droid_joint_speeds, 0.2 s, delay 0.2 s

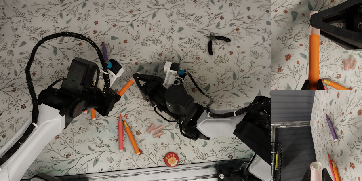R joints 47 106 34 57 7 90, 319 21 107, 73 63 -26, -19 -18 -97, 14. L joints -27 81 51 -31 23 7, 262 95 115, 20 -55 -81, -68 -67 28, 14. Camera 50 46 849, 30 -2 -96, -9 -100 -1

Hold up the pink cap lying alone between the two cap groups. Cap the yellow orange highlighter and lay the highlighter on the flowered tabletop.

[-0.06, 0.02, 0.01, 0.01, 0.26, -0.01, 0.62, 0.01, 0.01, -0.08, -0.29, -0.03, 0.01, 1.00]
